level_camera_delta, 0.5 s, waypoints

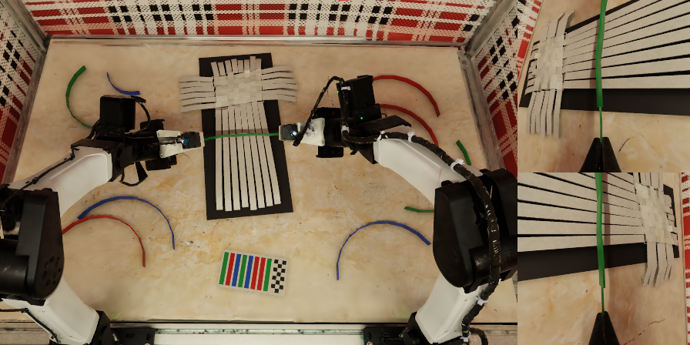R 111 784 438, -51 76 40, -1 -47 88, 1. L -160 791 417, 59 68 44, 12 47 -88, 1. Camera 859, 1 92 40, 100 -1 0

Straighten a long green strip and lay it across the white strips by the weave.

R489520559517497502499 L489511557518498501499
